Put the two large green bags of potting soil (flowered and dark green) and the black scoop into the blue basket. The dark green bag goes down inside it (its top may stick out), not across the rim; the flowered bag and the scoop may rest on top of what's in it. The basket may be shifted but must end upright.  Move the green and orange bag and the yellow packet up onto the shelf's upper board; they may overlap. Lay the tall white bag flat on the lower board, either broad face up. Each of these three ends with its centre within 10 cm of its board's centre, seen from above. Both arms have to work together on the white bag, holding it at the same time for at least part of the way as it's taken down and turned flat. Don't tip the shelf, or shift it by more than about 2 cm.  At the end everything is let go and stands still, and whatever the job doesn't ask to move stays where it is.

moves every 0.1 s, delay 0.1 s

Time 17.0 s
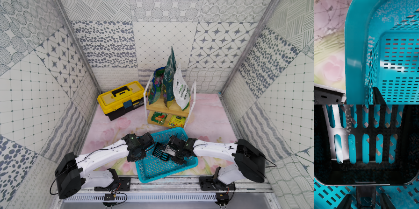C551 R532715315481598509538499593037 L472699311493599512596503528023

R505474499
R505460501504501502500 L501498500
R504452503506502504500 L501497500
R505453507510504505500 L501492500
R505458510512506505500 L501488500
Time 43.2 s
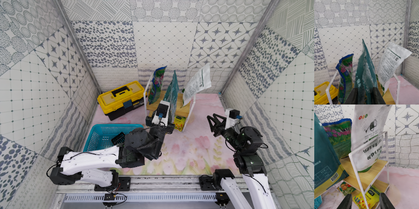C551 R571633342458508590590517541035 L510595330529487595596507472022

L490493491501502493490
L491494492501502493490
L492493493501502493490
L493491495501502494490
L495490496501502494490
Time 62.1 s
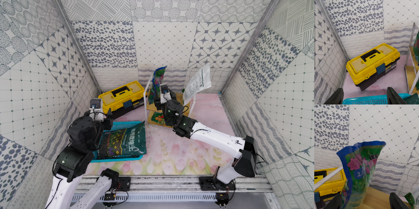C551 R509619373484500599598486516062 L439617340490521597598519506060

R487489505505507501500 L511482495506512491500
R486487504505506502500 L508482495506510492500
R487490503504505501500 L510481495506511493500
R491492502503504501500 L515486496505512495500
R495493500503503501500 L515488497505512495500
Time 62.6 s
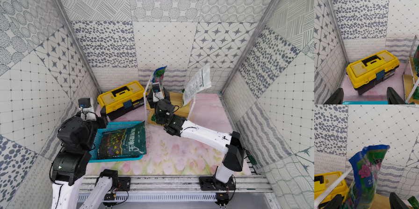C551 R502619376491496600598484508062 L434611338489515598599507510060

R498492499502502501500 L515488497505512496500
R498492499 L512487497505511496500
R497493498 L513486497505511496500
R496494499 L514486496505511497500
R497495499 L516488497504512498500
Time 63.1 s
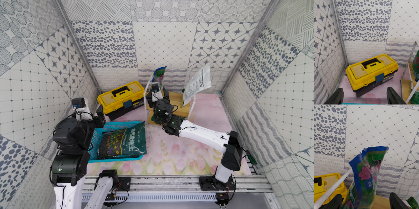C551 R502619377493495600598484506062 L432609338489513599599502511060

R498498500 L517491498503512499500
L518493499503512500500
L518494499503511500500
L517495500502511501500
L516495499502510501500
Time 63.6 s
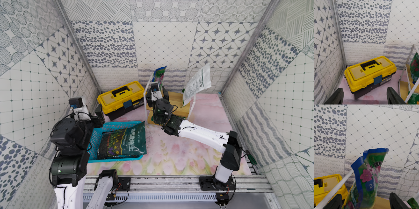C551 R501618376493494600599484506062 L432607337490511599599499510060

L515496499502510501500
L513496499501508501500
L510497499501506501500
L506498500501504501500
L503500500
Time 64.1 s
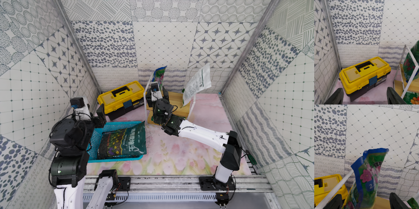C551 R501618376493494600599484506062 L435606337497509600600499503060

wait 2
L499502501
L498502501
L498502501
L497502501
L498502501
L498502501
L499502501
R499499507 L499502501
R498499514 L499502501
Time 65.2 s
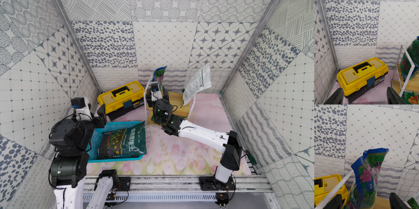C551 R501617376493494600599484506062 L437605337500508600600499500060

R498498524 L499502501
R498501529499501499500 L501502501
R500504526
R499505523
R498505519
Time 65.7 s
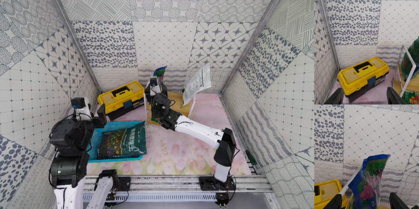C551 R500615384495493600599486503062 L436606337499509600600499501060

R498503516
R500504516
R500504515
R500504515
R500505514
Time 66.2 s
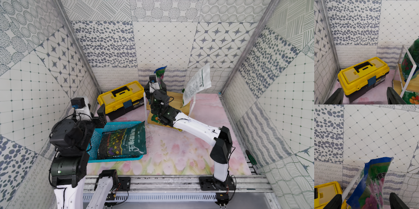C551 R499615388495493600599486504062 L436606337499509600600499501060

R501505513
R500505513
R501504512
R501504510
R501505507
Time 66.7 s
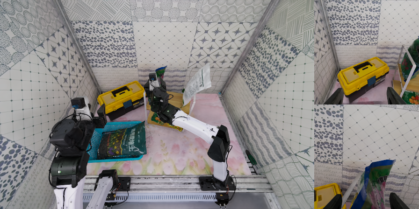C551 R499615392495493600599485504062 L436606337499509600600499501060

R501505506
R501505506
R501505505
R501504505
R501503503
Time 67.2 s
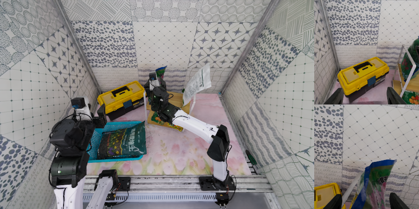C551 R499616393494494600599485505062 L436606337499509600600499501060

hold
hold
hold
hold
R500500500500500500460
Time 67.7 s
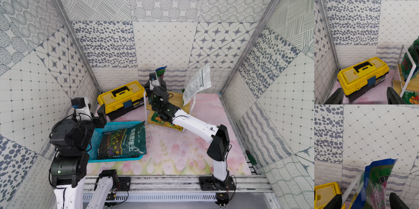C551 R499616393494495600599485505062 L436606337499509600600499501060

R500500500500500500460
R500500500500500500460
R500500500500500500471
R500500500500500500473
R500500500500500500473
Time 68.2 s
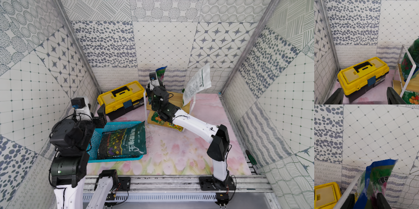C551 R499616393494494600599484505029 L436606337499509600600499501060

R500500500500500500473
R501499499
R501498499
R503494499
R504490499
R507485496
R510479494500499501490
R513477485500496501490
R515475475500493501490
R517475462500488502490
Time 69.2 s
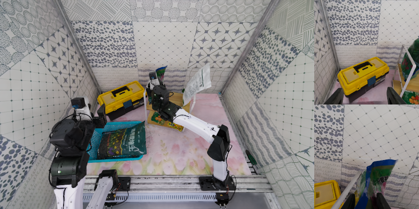C551 R500616393492497600598481507028 L436606337499509600600499501060

R518474453501485503490
R513474446502482504490
R507473442504479504490
R502473454504483505490
R500473454505482505490
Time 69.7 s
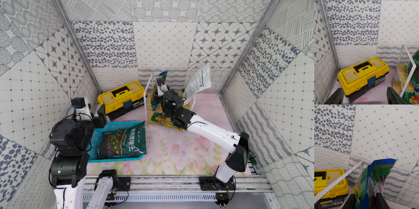C551 R506616380476502597595479524026 L436606337499509600600499501060

R500473451506480505490
R501473456507483506490
R501473451506481506490
R500473449506481506490
R503474450506482506490
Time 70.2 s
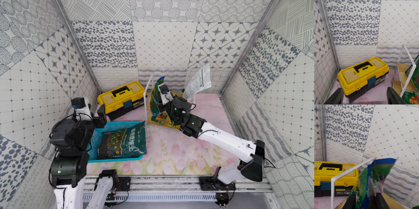C551 R506616367459504591589477540026 L436606337499509600600499501060

R503476445506481507490
R503478447505482507490
R504478454505485508490
R502480459504485509490
R501482464504487510490
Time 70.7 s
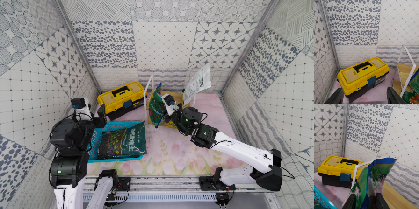C551 R506616351443504582579477556026 L436606337499509600600499501060

R500484467504488510490
R499484469503488510490
R498484472503489509490
R498485475503489509490
R498485476503490509490
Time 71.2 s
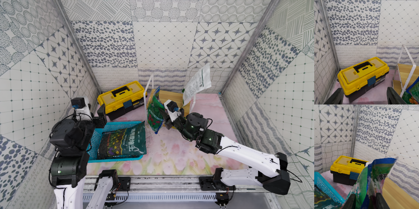C551 R506619343435505576574478564026 L436606337499509600600499501060

R502471479505492513490
R506455481508494518490
R508447481510495521490
R510444484510497521490
R511440487511498521490
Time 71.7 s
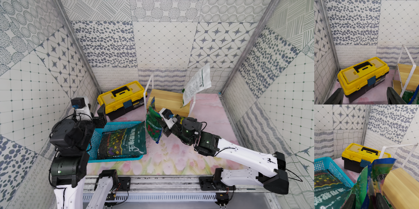C551 R503630339430515569566479572026 L436606337499509600600499501060

R511437490512499521490
R512436491512500521490
R512436491512500521490
R512436491512500521490
R511439492511500521490
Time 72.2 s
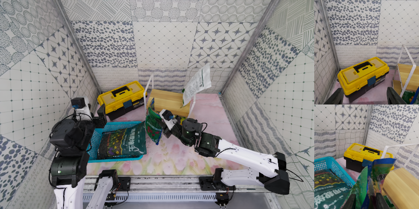C551 R503630338429515568565479573026 L436606337499509600600499501060

R508446495510500519490
R504459499508500515490
R501472501506501510490
R499480501504500507490
R499484501503500506490
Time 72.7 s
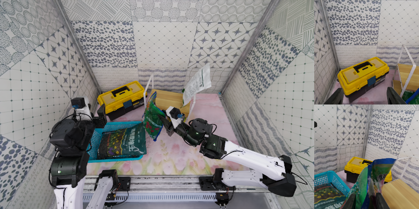C551 R505618336427500568567483572025 L436606337499509600600499501060

R499487501503500505490
R499491501502500504490
R499495501
R499499501
R499502501
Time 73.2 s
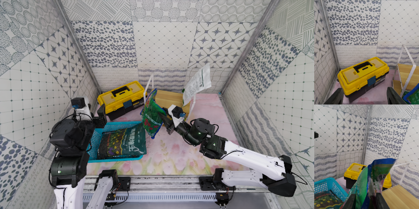C551 R506614336427494568568485571025 L436606337499509600600499501060

R499503501
R499503501
R500503501
R500502501
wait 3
R497491501497502507490
R493480500495504515490
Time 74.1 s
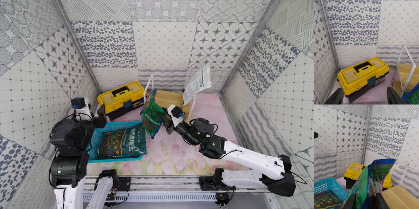C551 R505614336427494568568484571025 L436606337499509600600499501060

R480480498492503522490
R469482495490501527490
R461490495489500527490
R459497497488500524490
R473496499491501519490
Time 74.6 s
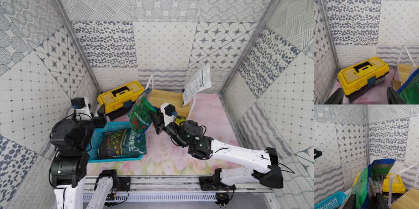C551 R493612335431487571571505570025 L436606337499509600600499501060

R477494499491501520490
R478490499491502523490
R470490498490501526490
R463496496489500527490
R462506494488499526490
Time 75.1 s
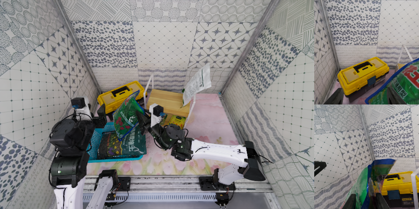C551 R479614336436481574569527567025 L436606337499509600600499501060

R464512495487499526490
R477508496490499521490
R480509496491499519490
R481511495491499519490
R480510495491498519490
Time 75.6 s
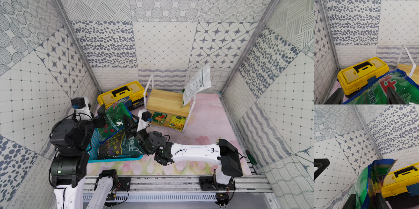C551 R465622335441478578563547562025 L436606337499509600600499501060

R477520493491497517490
R475529492491497514490
R476532493492497513490
R478536493493497511490
R481537492494496510490
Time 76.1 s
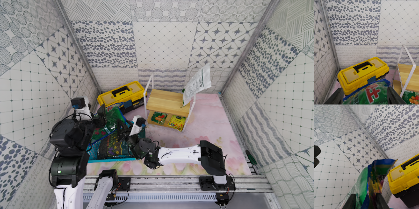C551 R456632335445476580556561557025 L436606337499509600600499501060

R485532492495497509490
R488532492496496508490
R490533492497496506490
R493526492497496506490
R495531492497496504490
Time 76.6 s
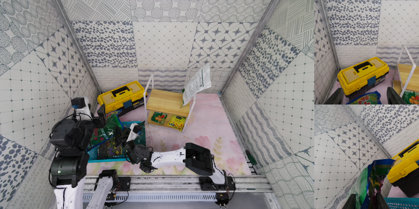C551 R451647334446477581553565554025 L436606337499509600600499501060

R496534492497496502490
R497531492498496501490
R497535492498496499490
R497536492498496497490
R497535492497496497490
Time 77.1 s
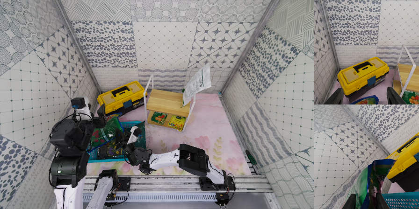C551 R450654334447476581552567554025 L436606337499509600600499501060

R497530492497496497490
R497527493498496497490
R498525493498496498490
R498525492498496498490
R498525493498496497490
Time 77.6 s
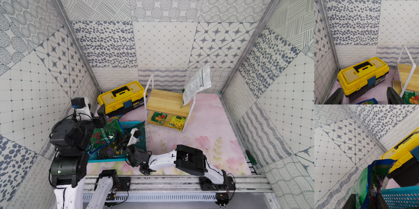C551 R450659334446477581552566554025 L436606337499509600600499501060

R497527493497496497490
R497527493497496496490
R497527493497496496490
R498524493498496497490
R498522493498496497490
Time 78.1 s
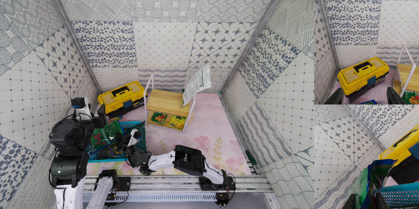C551 R450662334446477581553566553025 L436606337499509600600499501060

R499520493498496497490
R499519493498496497490
R499518493498496497490
R498518493498496497490
R497515493498497498490
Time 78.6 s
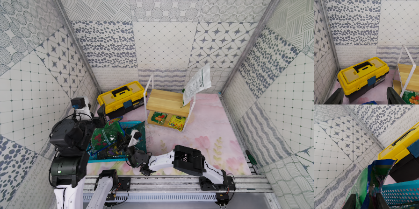C551 R450663334446478581553566553025 L436606337499509600600499501060

R496509494499497499490
R497505495
R498503497
R498503498
R498502499
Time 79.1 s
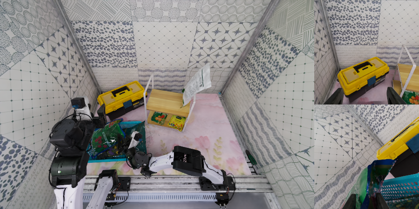C551 R450666333444480581553566553025 L436606337499509600600499501060

R498502499
R499502499
R499502500
R500502500
R500502500
R500502500
R500502500
R500502500
R500502500
R500502500500500498540
R500502500500500499540
